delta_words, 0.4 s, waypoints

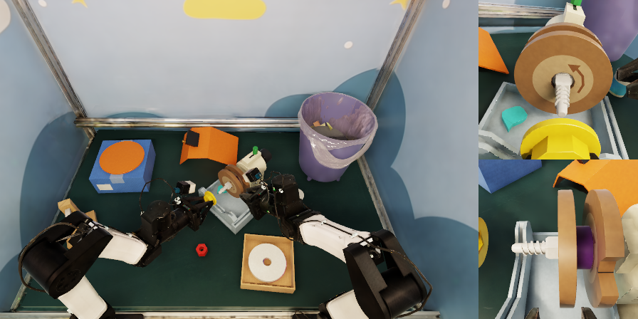R 36 747 485, -64 46 61, 70 1 72, 26. L -93 762 465, 68 20 70, 73 -26 -63, 33. Camera 882, 1 76 64, 100 -2 0

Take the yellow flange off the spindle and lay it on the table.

R left 1 up 10 away 2 tipaway 1 close 1 L left 25 down 38 near 20 tipnear 20 ccw 6 tipleft 12 close 33
